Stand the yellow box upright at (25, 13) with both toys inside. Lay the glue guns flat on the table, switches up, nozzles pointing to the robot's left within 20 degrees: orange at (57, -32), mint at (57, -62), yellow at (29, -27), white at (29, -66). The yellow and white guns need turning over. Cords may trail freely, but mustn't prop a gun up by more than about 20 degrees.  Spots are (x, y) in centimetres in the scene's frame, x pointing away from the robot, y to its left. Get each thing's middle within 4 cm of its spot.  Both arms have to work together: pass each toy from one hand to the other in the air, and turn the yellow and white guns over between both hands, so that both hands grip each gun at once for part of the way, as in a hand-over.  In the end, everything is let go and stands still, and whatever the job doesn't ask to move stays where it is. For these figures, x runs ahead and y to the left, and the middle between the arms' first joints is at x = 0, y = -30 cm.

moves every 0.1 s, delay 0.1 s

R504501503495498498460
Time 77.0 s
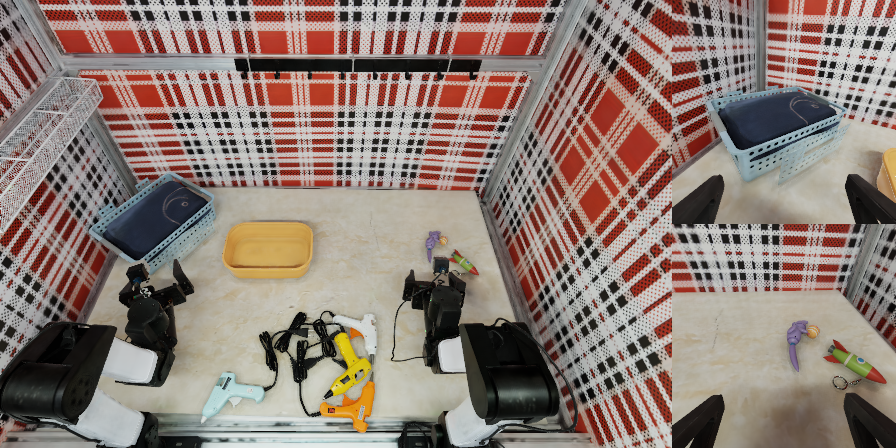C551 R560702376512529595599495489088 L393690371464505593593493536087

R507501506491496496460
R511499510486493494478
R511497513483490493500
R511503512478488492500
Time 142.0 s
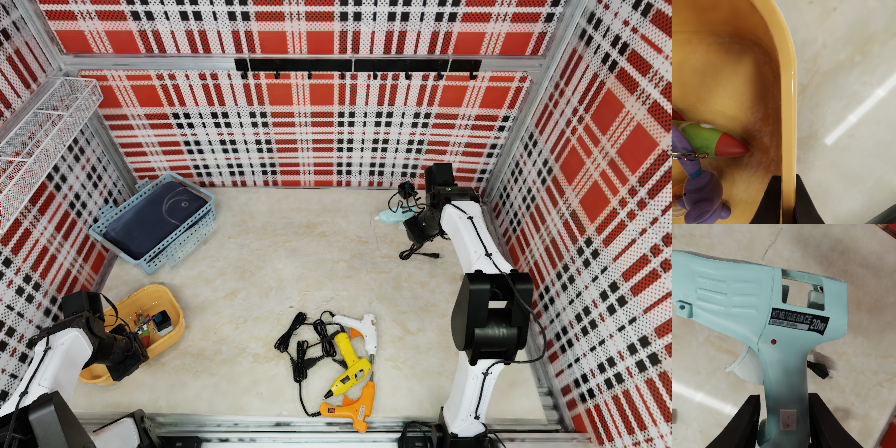C551 R552689397492591540588488546034 L390716327511597522565510424005

R519487534511503502490 L500502498
R522489534510504502490 L500502498
R524490535509504502490 L500502498
R528492540510506502490 L500502498
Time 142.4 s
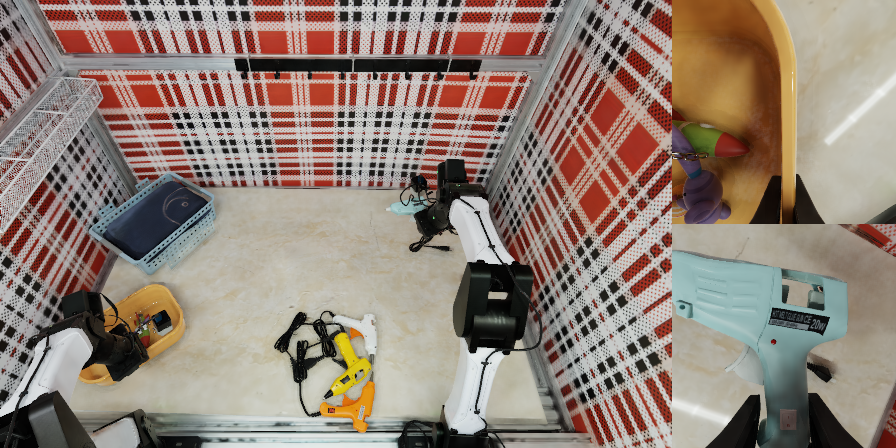C551 R560691405494590543591487540034 L390716327511597522565510424005

R522491532509504502490 L500502498
R523499525505505502490 L500502498
R523504522502506503490 L500501498
R527511524500507503490 L500501498
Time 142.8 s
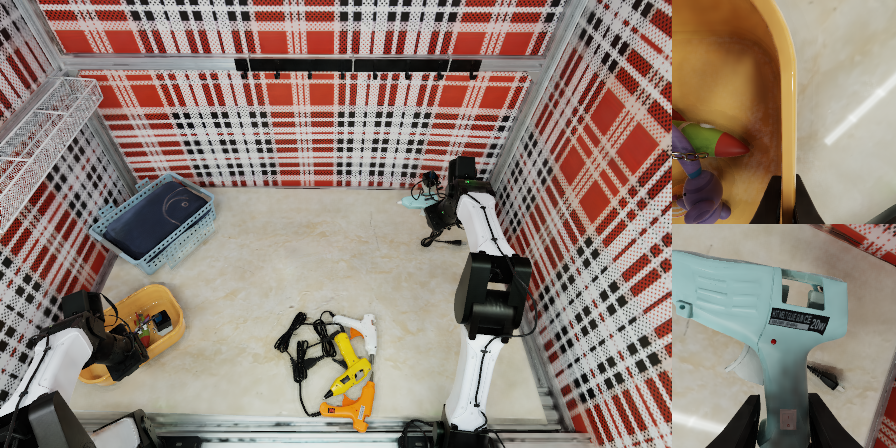C551 R568695412496589545593487534034 L390716327511597522565510424005

R519509515500505503490 L500501498
R513521500493504504490 L500501498
R506529489488503504490 L500502498
R503532488487503505490 L500501498
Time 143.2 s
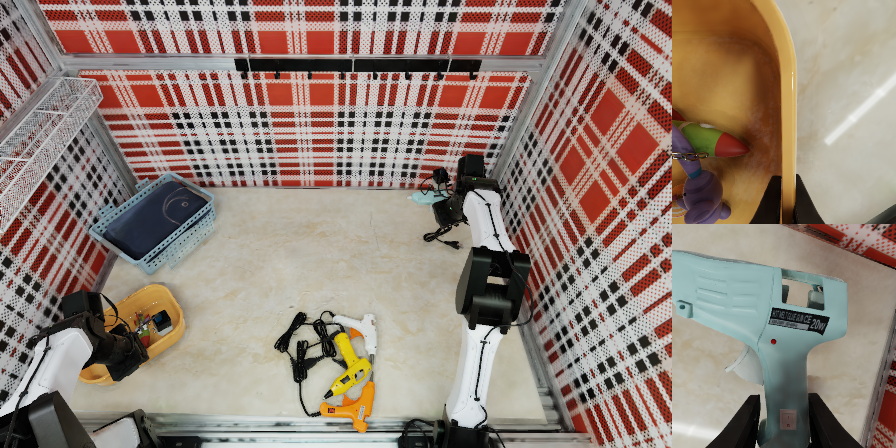C551 R575699417498590544595488528034 L390716327511597522565510424005

R501527489489502504490 L500502498
R499517492492502503490 L500502498
R498508496496502503490 L500502498
R498503499498502502490 L500501498
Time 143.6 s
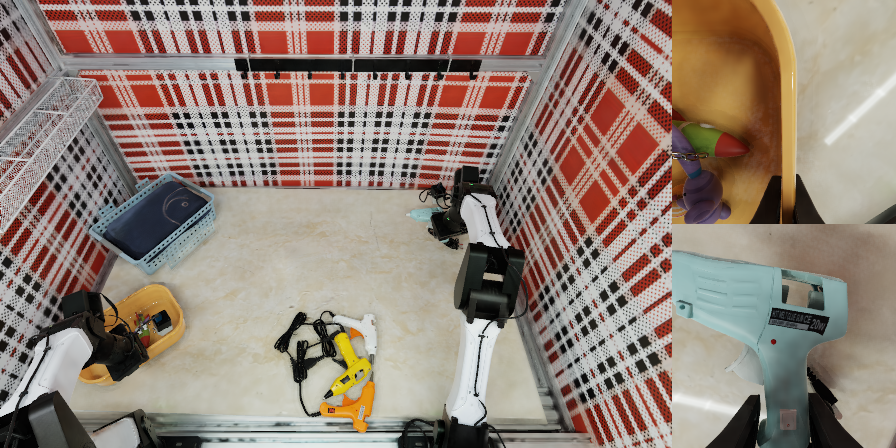C551 R575710412496595531596495528034 L390716327511597522565510424005

R499501501499502502490 L500501498
R499503501499501502490 L500502498
R498504501498501502490 L500501498
R498504500498501502490 L500501498
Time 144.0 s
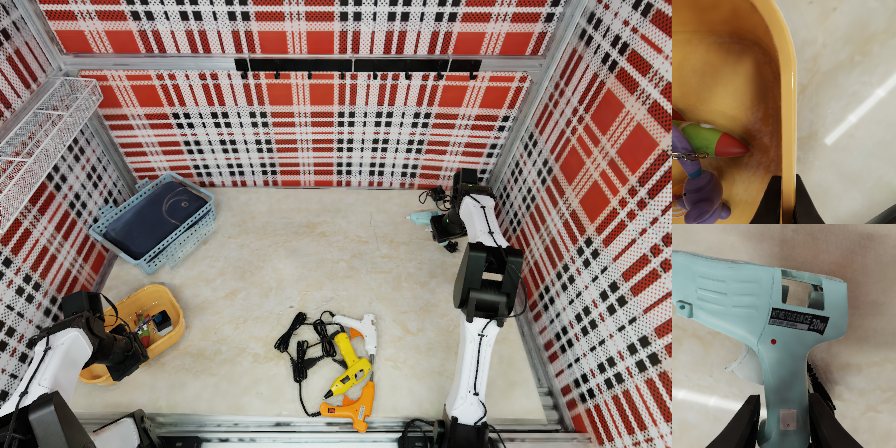C551 R575712411496596528596496527034 L390716327511597522565510424005

R497507499497501502490 L500502498
R497507498497501502490 L500501498
R497507498497501501490 L500501498
R497507498 L500502498
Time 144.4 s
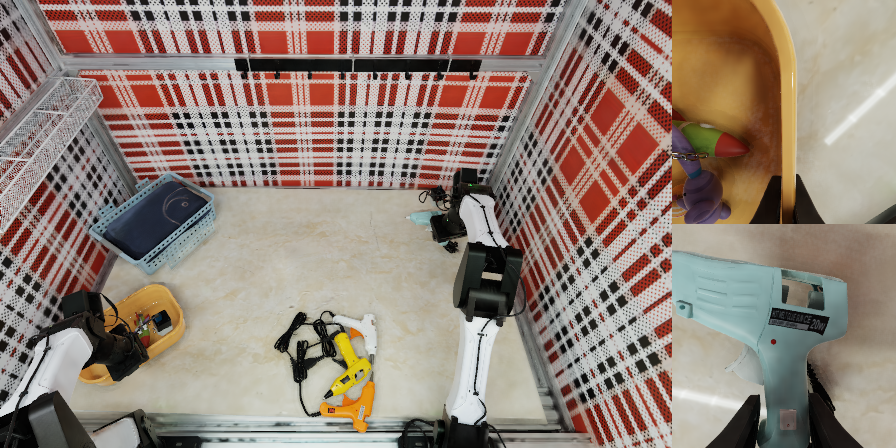C551 R575712411496596528597497526034 L390716327511597522565510424005

R497507498 L500501498
R497507498 L500502498
R497507498 L500501498
R497506498 L500502498
